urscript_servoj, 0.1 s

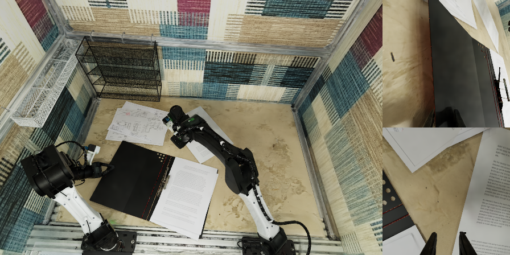R joints 43 139 129 -58 3 -10, 424 63 84, 30 20 -93, 76 -64 11, 24. L joints 42 118 58 -48 60 54, 296 375 24, 45 -75 -49, -25 -63 73, 18. Camera -110 11 967, 57 0 -82, 4 -100 3
servoj([0.7507, 2.4311, 2.2516, -1.0144, 0.0608, -0.1679]) # right
rq_move(191) # right
servoj([0.7255, 2.0635, 1.0115, -0.8407, 1.0407, 0.9475]) # left
rq_move(206) # left

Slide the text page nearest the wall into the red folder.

servoj([0.7119, 2.4374, 2.3280, -1.1908, 0.0310, -0.0601]) # right
rq_move(189) # right
rq_move(218) # left
